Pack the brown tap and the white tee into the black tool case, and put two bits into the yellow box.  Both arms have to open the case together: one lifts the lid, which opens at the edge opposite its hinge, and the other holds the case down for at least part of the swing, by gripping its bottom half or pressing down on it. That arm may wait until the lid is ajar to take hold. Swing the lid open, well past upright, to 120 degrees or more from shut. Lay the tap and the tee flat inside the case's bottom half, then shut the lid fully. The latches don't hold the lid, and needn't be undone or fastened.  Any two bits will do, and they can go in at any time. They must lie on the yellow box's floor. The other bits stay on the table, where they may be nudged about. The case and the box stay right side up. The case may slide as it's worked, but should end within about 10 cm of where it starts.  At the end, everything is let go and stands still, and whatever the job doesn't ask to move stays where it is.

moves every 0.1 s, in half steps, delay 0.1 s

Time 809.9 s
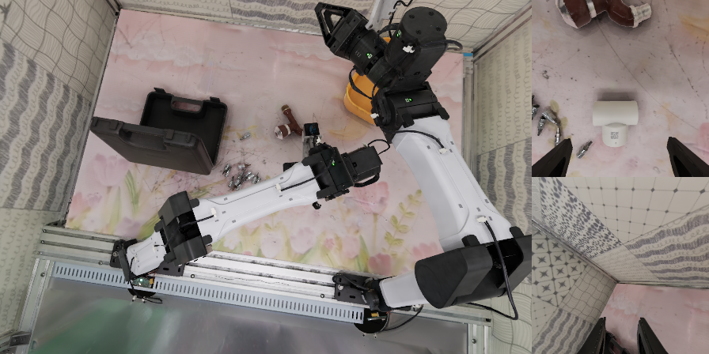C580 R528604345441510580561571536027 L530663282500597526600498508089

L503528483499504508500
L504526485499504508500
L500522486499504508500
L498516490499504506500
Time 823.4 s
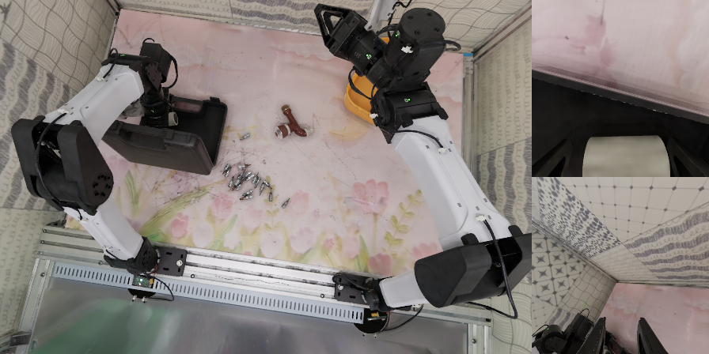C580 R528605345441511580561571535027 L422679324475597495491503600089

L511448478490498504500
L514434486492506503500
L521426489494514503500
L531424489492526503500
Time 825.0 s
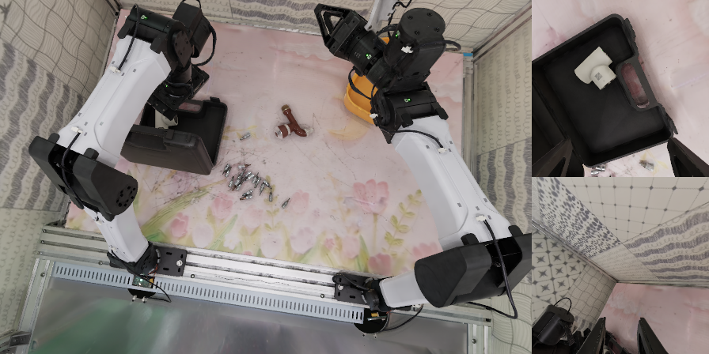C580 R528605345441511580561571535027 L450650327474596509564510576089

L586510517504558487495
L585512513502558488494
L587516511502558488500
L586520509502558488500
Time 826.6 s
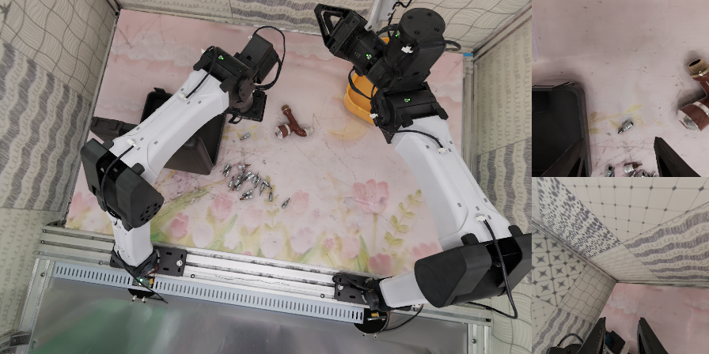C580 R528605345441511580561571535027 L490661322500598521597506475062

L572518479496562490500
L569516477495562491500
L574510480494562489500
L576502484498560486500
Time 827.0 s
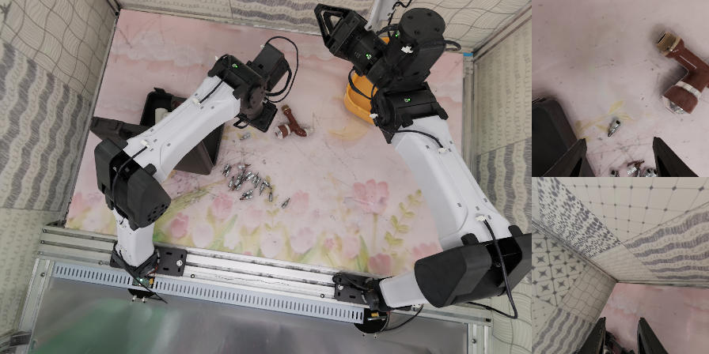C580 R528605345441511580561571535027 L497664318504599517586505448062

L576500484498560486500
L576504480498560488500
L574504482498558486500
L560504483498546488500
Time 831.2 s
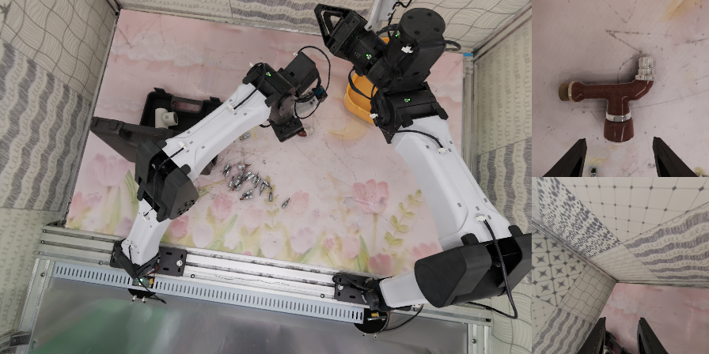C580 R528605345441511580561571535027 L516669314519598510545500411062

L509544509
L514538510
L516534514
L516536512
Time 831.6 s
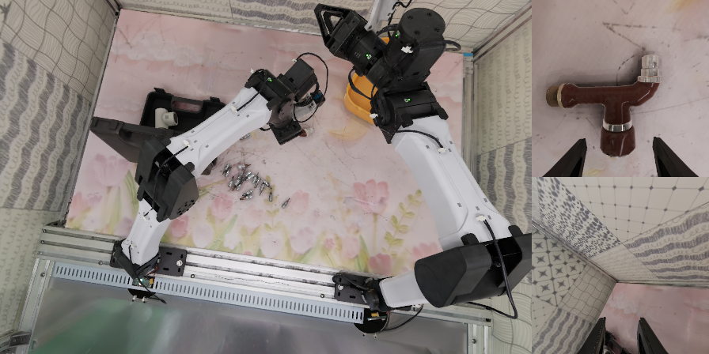C580 R528605345441511580561571535027 L516674314519598510545500411062

L513538508
L511542506
L511548504
L509546503
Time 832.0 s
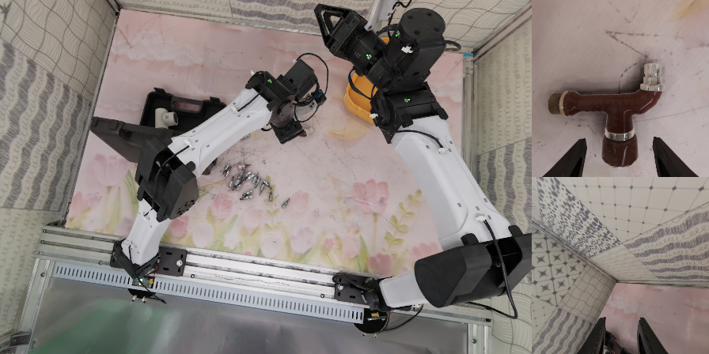C580 R528605345441511580561571535027 L517674315521597512546501411062

L509552503
L508558501497500505500
L506556501497500505491
L506554499495500507491
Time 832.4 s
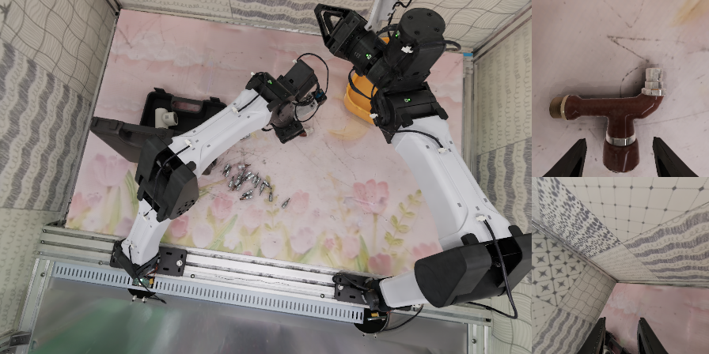C580 R528605345441511580561571535027 L518675316522597513546501411058

L504554499495502507495
L504552497495502507500
L504546499497502507500
L504542499
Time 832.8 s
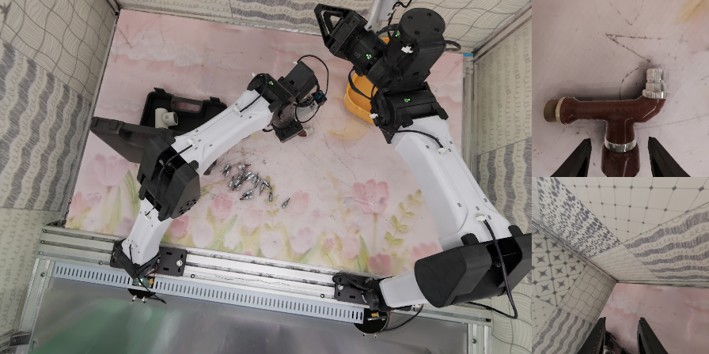C580 R528605345441511580561571535027 L518677315521597512546501411054

L504536501499502504492
L505520503500500502492
L503502506502500500495
L503492506
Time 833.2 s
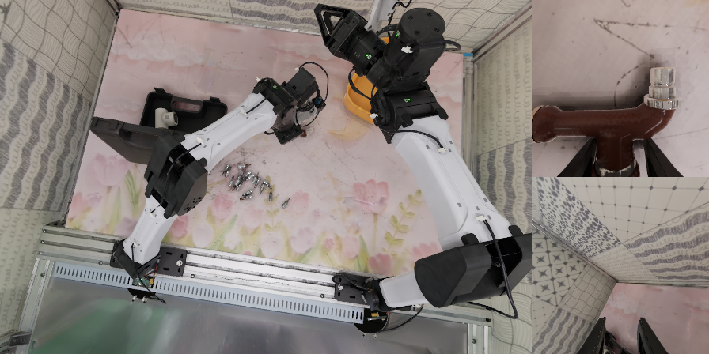C580 R528605345441511580561571535027 L518682315519598509545500411046

L503494504
L500496502
L500498500500500500460
L500498500500500500460
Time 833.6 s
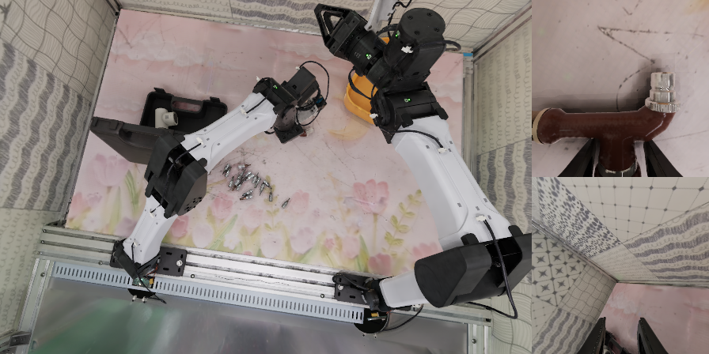C580 R528605345441511580561571535027 L519682315519598510545501411034

L498498500500500500467
L500498500500500500467
L500498500500500500467
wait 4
L488490490494502503490
L479482479491504507490
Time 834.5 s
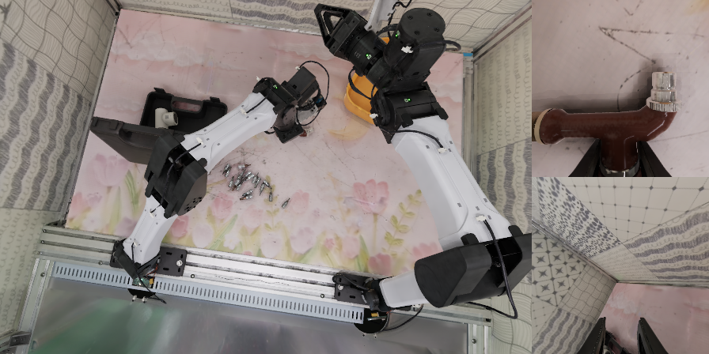C580 R528605345441511580561571535027 L518682315519598510545500411034

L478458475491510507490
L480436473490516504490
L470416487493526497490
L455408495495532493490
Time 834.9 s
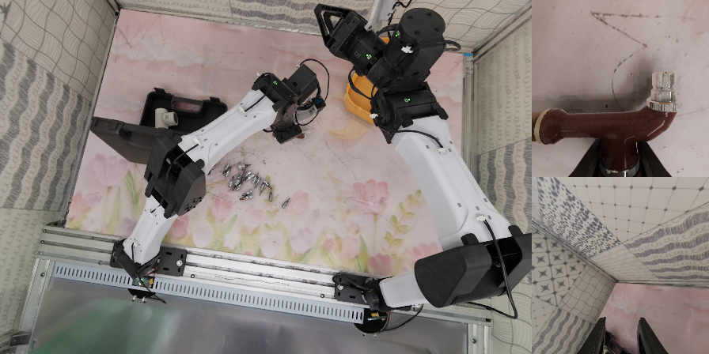C580 R528605345441511580561571535027 L517676314517598507540500408009

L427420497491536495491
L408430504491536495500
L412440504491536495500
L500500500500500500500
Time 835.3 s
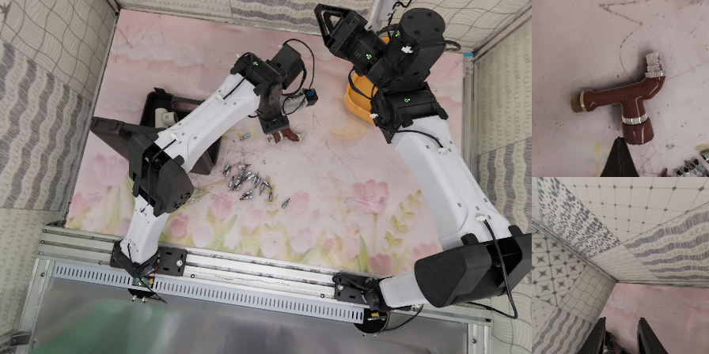C580 R528605345441511580561571535027 L505667317519598503527497404000

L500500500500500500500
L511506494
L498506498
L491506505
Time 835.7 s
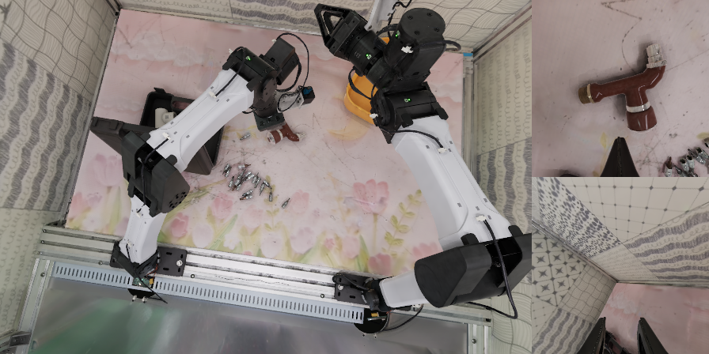C580 R528605345441511580561571535027 L506666316519598503526498404000

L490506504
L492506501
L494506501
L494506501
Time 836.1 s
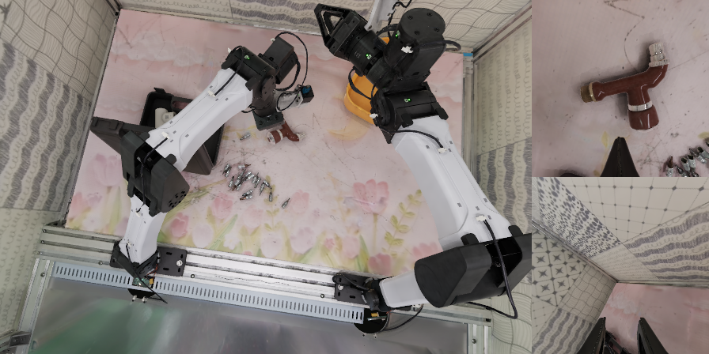C580 R528605345441511580561571535027 L506666317519598503527498404000

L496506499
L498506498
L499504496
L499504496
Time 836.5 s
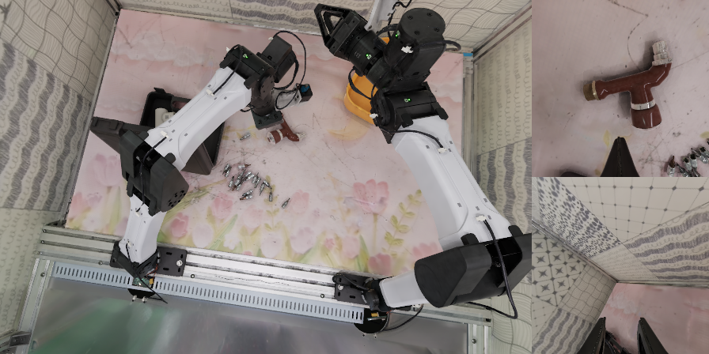C580 R528605345441511580561571535027 L505667317518598503527498404000

L497496496498500500514
L497486496498500500506
L493462495
L489440496
L489436496500498498500
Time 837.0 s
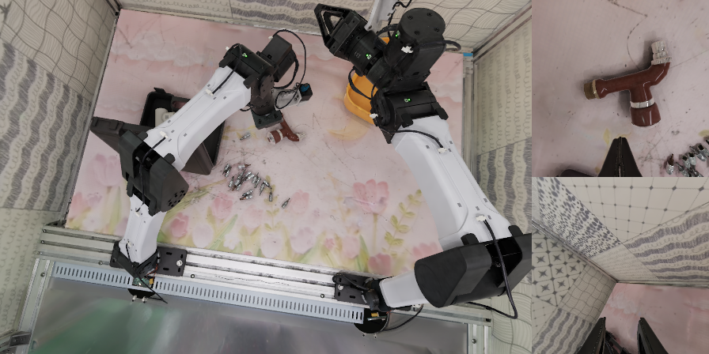C580 R528605345441511580561571535027 L505663317519598503527498404003

L486448490498494500500
L491476483494488501540
L497486480496482501540
L511502478500478498540
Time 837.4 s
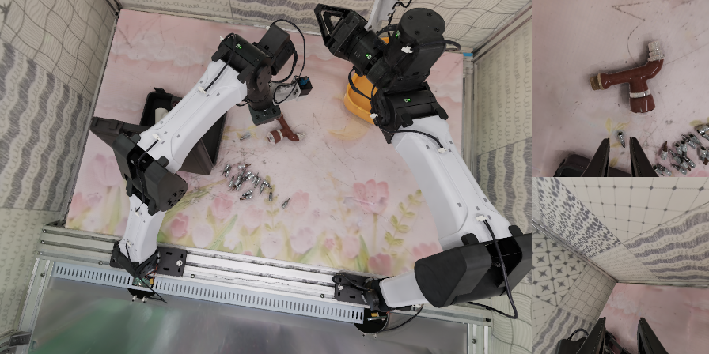C580 R528605345441511580561571535027 L503660317518598503531497405042

L517512477504476497520
L527502482509478495511
L528480496515484492500
L525472504517484489500
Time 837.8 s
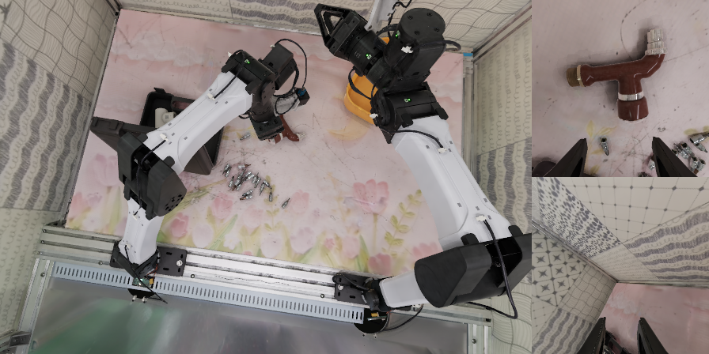C580 R528605345441511580561571535027 L505668312515599500539494408061

L517472505517486489500
L514476502515486492500
L516478501513488492500
L518478501513490494500
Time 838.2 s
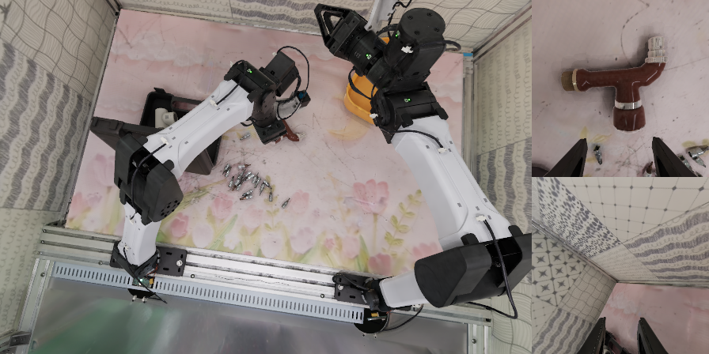C580 R528605345441511580561571535027 L506670311516599503544495410061

L515472504513492494500
L512470502513492494500
L512470500513492494500
L512468500513494494500
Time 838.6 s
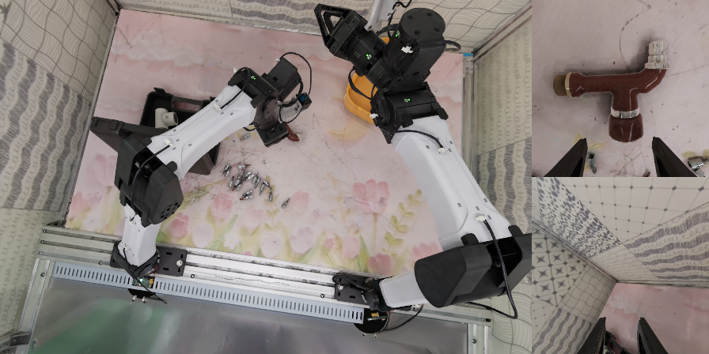C580 R528605345441511580561571535027 L507672310517599505546496411061

L510466502511496494500
L511464506511496494500
L507462507509496495500
L507462505509496495500
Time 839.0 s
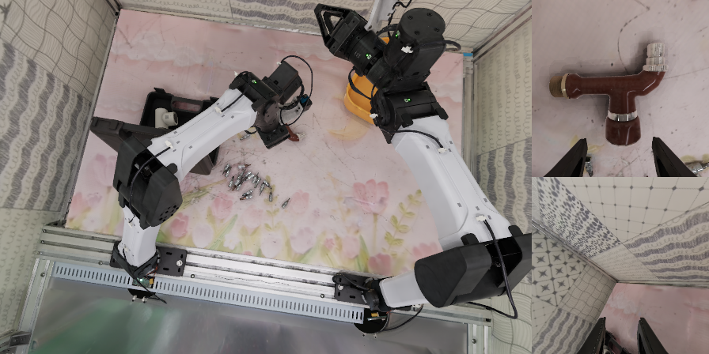C580 R528605345441511580561571535027 L507673310517598506547497412061

L505462505509498495500
L505466503509498495500
L504478501506498497500
L502494500
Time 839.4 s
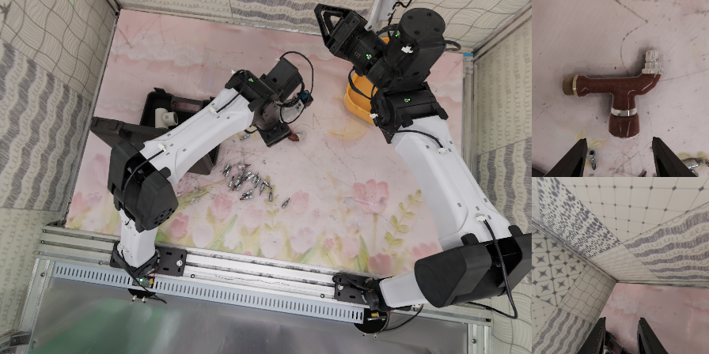C580 R528605345441511580561571535027 L508667311520597510548499412061

L500506500
L500508500
L500508500
L500508500
L500508500
L500508500
L500508500
L500508500
L500508500
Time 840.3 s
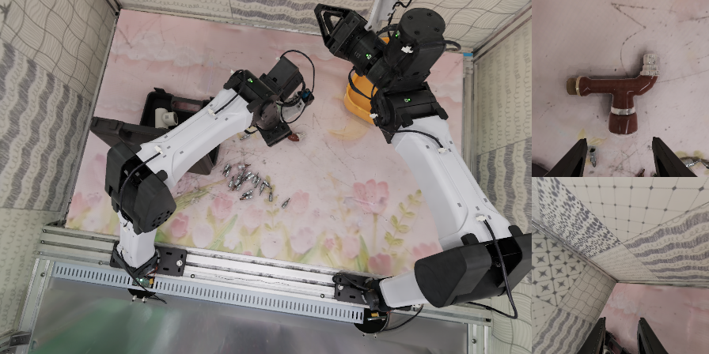C580 R528605345441511580561571535027 L509667311520597511548500413061

L498510498
L498506498
L498504498
hold
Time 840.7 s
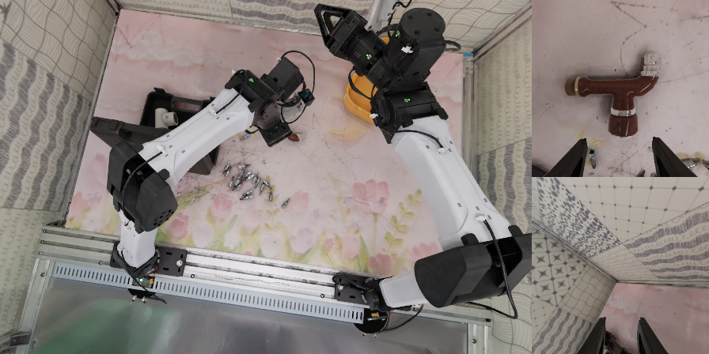C580 R528605345441511580561571535027 L508668311520598510548499413061

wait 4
L500510500
L504518499
L512536500500502502500
L520548501502504500500
L520544501
L521538503
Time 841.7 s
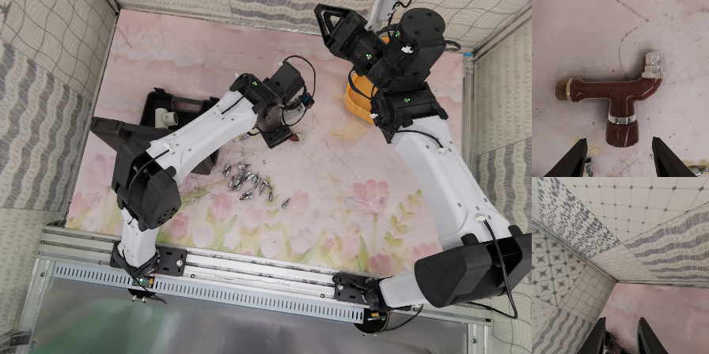C580 R528605345441511580561571535027 L509674310518598508548499412061

L520526509506500497500
L518520511506500497500
L515522508
L513522504
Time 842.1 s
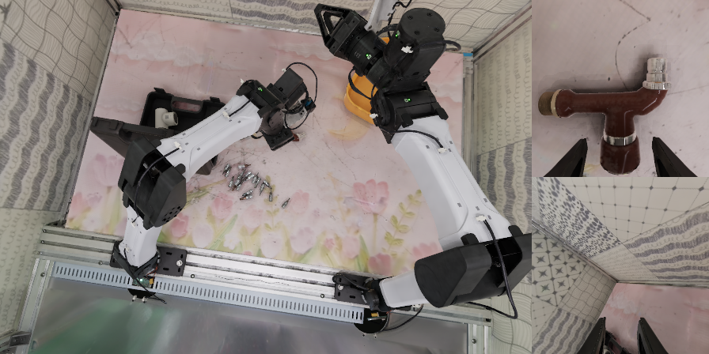C580 R528605345441511580561571535027 L511678311518598509547500412061

L511520504
L510516502
L511516504
L510518502
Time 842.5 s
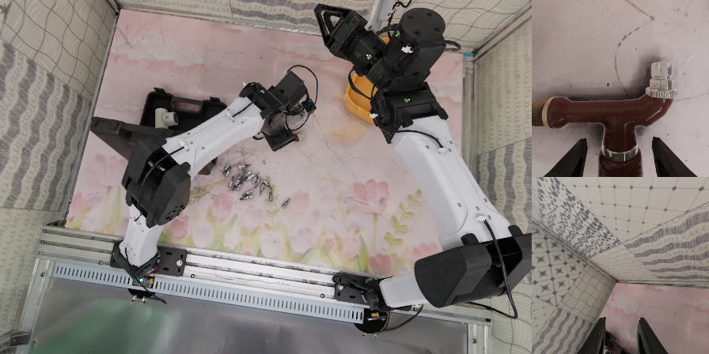C580 R528605345441511580561571535027 L512680311518598510547500412061

L509516503
L508512501502500498493
L508506501502500498493
L508502501502500498495
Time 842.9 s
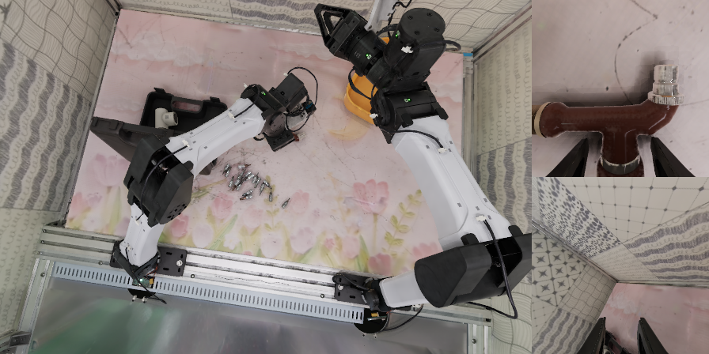C580 R528605345441511580561571535027 L512682311518598510547500412055

L506502501
L506502501
L506502501
L504502499502500498492
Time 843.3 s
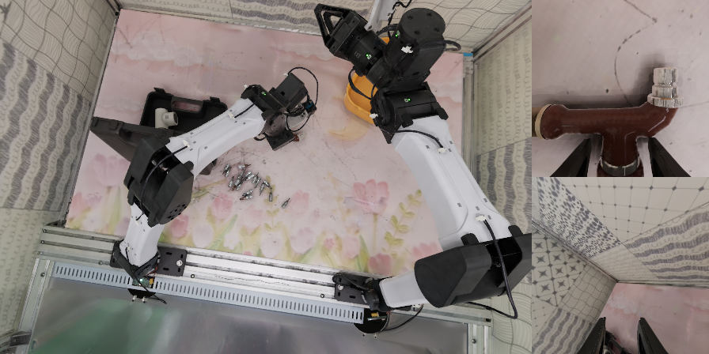C580 R528605345441511580561571535027 L512682312519598510547500412054

L502502500500500500492
L500500500500500500495
L500496502
L500496502
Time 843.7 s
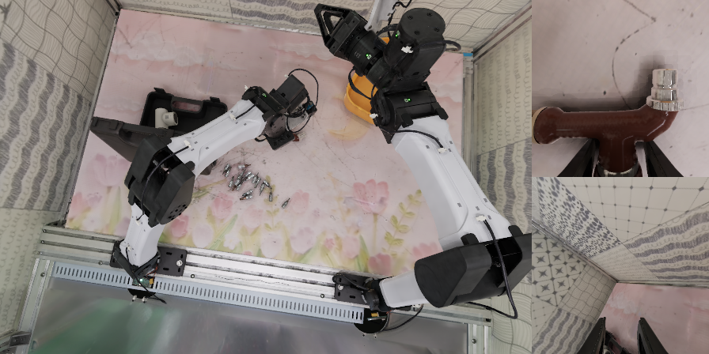C580 R528605345441511580561571535027 L513683311519598510547500412046

L500496502
L500496502500500500460
L500496502500500500460
L500496502500500500466
L500496502500500500466
